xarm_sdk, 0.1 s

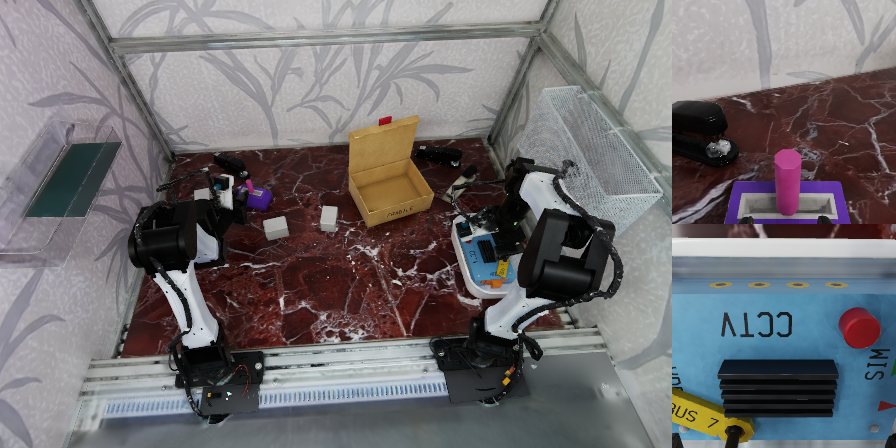R 254 -395 92, 0 -3 -100, 100 2 0, 90. L 467 282 91, 93 -32 -18, -33 -95 0, 29. Camera -199 32 872, 57 -2 -82, -6 -100 -2
right.set_servo_cartesian([254.5, -394.8, 92.2, 179.8, 1.5, 91.2])
right.set_gripper_position(823)
left.set_servo_cartesian([466.5, 282.1, 90.5, -179.1, -79.9, -20.0])
left.set_gripper_position(266)

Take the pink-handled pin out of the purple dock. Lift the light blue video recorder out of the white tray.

right.set_servo_cartesian([251.4, -391.9, 91.2, 180.1, 0.7, 91.0])
left.set_servo_cartesian([466.6, 282.2, 90.5, -179.1, -79.9, -19.9])
left.set_gripper_position(271)
